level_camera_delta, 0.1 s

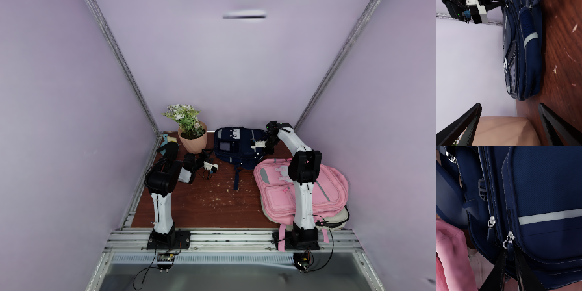R 299 714 524, -18 98 3, 23 1 97, 11. L -48 704 508, 71 17 68, -9 98 -15, 85. Camera 790, -1 77 64, 100 1 0

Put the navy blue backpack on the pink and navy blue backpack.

R496450504505501501489 L500500500500500500501
